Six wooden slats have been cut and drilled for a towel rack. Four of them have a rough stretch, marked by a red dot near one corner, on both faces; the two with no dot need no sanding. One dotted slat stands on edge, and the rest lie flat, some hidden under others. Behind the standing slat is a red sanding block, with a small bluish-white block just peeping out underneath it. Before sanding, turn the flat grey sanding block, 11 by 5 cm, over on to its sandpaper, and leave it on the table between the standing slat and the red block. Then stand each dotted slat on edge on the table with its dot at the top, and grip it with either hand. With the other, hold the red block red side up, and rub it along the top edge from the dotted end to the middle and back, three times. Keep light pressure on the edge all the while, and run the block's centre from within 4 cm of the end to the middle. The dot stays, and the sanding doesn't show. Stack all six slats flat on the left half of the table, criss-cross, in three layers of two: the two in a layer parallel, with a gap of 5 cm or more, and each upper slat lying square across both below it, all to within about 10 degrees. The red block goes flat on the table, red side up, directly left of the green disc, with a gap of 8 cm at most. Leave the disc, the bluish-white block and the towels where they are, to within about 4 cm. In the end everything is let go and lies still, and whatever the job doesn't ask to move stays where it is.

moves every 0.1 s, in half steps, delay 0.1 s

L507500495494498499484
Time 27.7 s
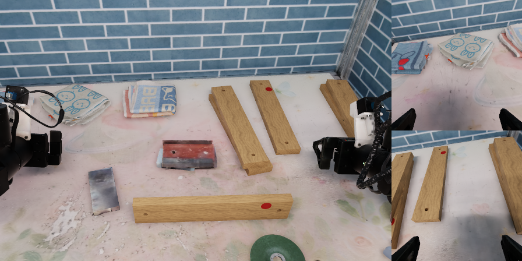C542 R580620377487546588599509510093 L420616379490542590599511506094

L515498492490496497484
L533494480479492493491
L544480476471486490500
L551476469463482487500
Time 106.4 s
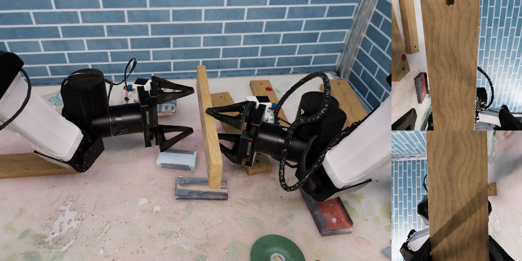C542 R509595365407501537501600499058 L504596375597501524501400501093

R502506502
R502510502
R502510502
R502510502
R502510502
R502510500
R502510500
R502510500
R502510500
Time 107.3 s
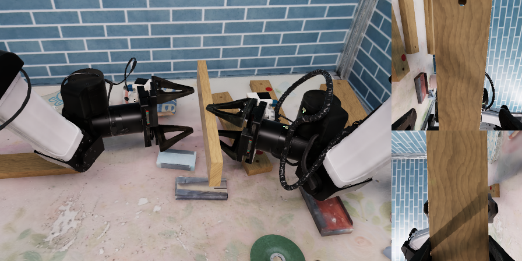C542 R509594366407500537500600501058 L504596375597501524501400500093

R500510500
R500508498
R500506498
R500506498
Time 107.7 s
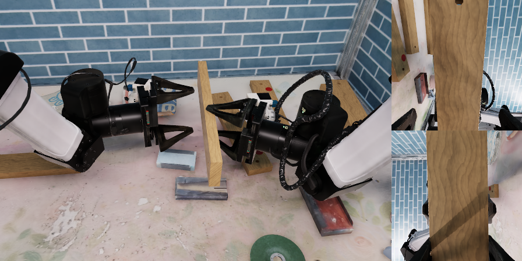C542 R509595366407501537501600500058 L504596375597501524501400500093

hold
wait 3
L508498503504500501500
L515496506508502501500
L523496507510502501500
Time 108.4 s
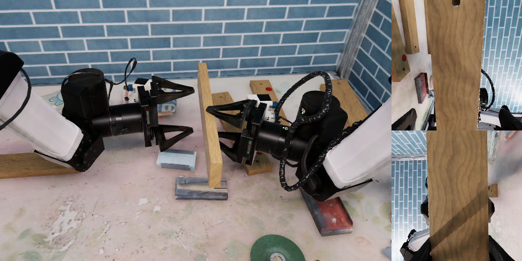C542 R509595366407501537501600499058 L504596375597501524501400500093

L527500506508502501500
L525504506
L521506507
L515504508
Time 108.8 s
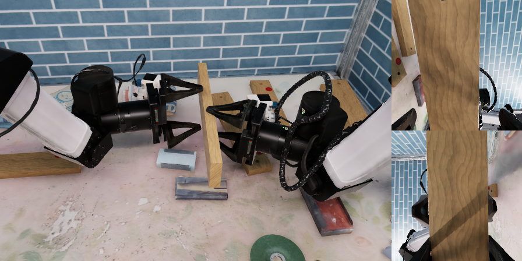C542 R509595366407501537501600499058 L508595376598501522502400495093

L515502506
L515502506
L517502506
L511504506
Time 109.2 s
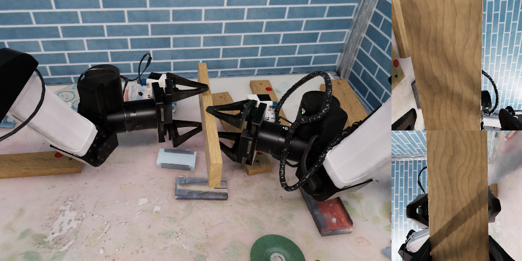C542 R509595366407501537501600499058 L511595376598501522502400495093

L505506505
L501506504
L501504504
L502504502
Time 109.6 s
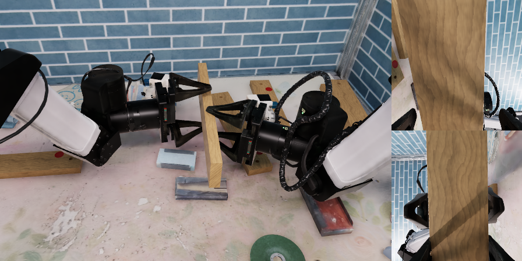C542 R509595366407501537501600499058 L512595377597501522502400495093

hold
hold
hold
hold
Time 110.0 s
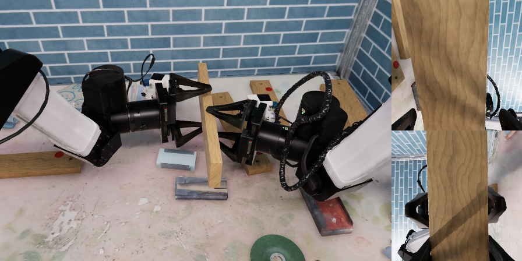C542 R509595366407501537501600499058 L512595377597501523502400496093

hold
hold
L500500500502502500460
L500498500502502500460
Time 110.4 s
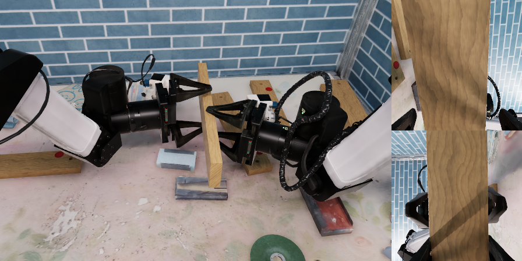C542 R509595366407501537501600499058 L512595377597501523502400496084

L500498500502502500460
L498494500502500500460
L498494500502500500460
L498494500502500500460
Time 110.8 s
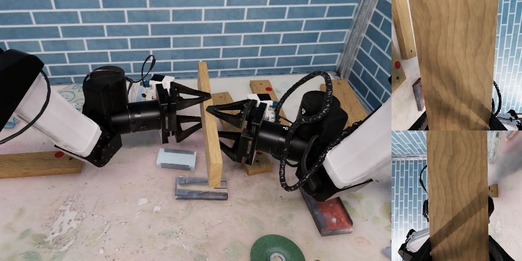C542 R509595366407501537501600500058 L512596377597502524502400496059

R500502500498500500530 L500494500
R500502500498500500530 L500494500
R500502500498500500526 L500494498
R500514500492498497500 L500482500507500495490
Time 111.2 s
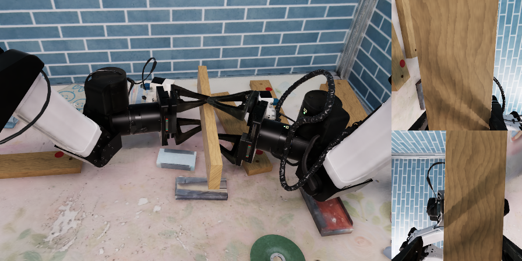C542 R509593366407498537500600503086 L512598377597504523505400498059

R500514500492498497500 L500480500507500495490
R500514502492500497500 L500480500507500495490
R500514502492500497500 L500480500507500495490
R500514502492500497500 L500480500507500495490
R512514498492500497500 L478478495507502495490
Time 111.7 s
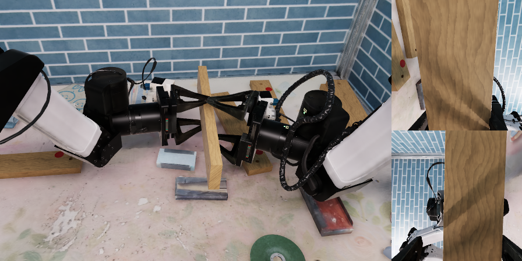C542 R509594366407499537500600503087 L512598377597504523504400498059

R525510491 L457480488506502497490
R551508483 L437492475507508505490
R574510476499500494500 L417496470510512512490
R570516488500498484500 L418492466522520519490
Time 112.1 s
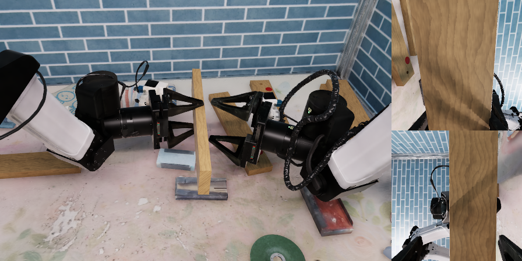C542 R513594365407500538501600501087 L507600376597504522505400497059

R551520499502494474500 L427494461529528526490
R525528512501492466500 L432508452530534532490
R515534524500492460500 L431522444525538538490
R512542532498494453500 L427526441523540538490
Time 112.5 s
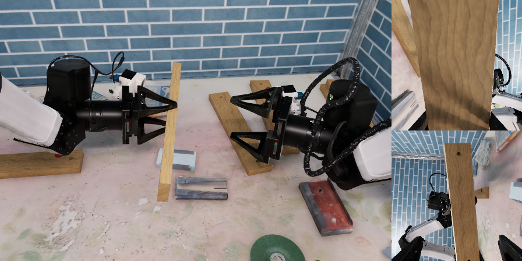C542 R520593367408508538512599506087 L494599374598514516517403481059

R516550531497494451500 L422524435521542537490
R518554529495496449500 L414522423519544539490
R522558529495498449500 L408516410519548539490
R524560532495500449500 L398510403519550541490
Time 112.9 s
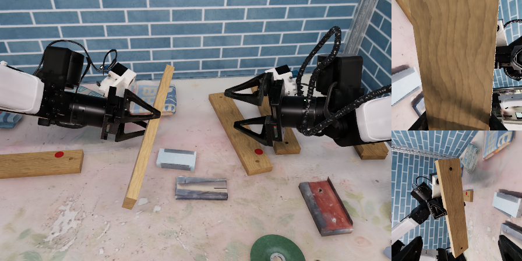C542 R520593374411528536534593513087 L484604373594533509533414462059

R524566532495500449500 L391510398516552543490
R524574532493500447500 L386514391514552544490
R524572532491500446500 L385518385508554546490
R526566534493500447500 L388518379504554545490
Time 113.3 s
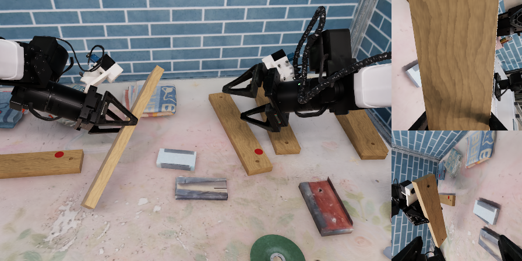C542 R522595381418543537552584517087 L472604371587549505543429444059

R522562531495498447500 L398512381500550542490
R518562527495498447500 L413506385497546536490
R518564527495498447500 L424498390496542532490
R522562527495498447500 L430486397498540530490
